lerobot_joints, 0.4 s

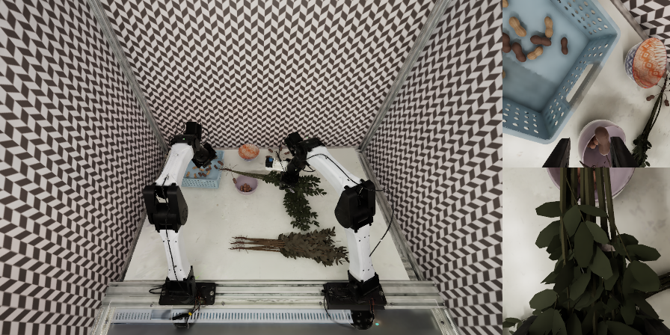R joints 24 125 120 -73 -17 -52, 412 -68 142, 6 35 -94, 98 -21 -2, 78. L joints -2 119 114 -58 14 -42, 504 250 176, 42 -25 -87, 50 -74 45, 34. Camera -115 55 888, 63 2 -78, 0 -100 -2
{"right_j1.pos": 23.8, "right_j2.pos": 125.3, "right_j3.pos": 120.3, "right_j4.pos": -72.6, "right_j5.pos": -17.3, "right_j6.pos": -52.5, "right_grip.pos": 82, "left_j1.pos": -2.2, "left_j2.pos": 118.9, "left_j3.pos": 114.4, "left_j4.pos": -58.3, "left_j5.pos": 13.7, "left_j6.pos": -42.1, "left_grip.pos": 35}

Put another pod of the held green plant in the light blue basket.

{"right_j1.pos": 23.8, "right_j2.pos": 125.3, "right_j3.pos": 120.3, "right_j4.pos": -72.6, "right_j5.pos": -17.3, "right_j6.pos": -52.5, "right_grip.pos": 77, "left_j1.pos": -4.4, "left_j2.pos": 114.7, "left_j3.pos": 110.2, "left_j4.pos": -57.1, "left_j5.pos": 13.6, "left_j6.pos": -47.4, "left_grip.pos": 36}
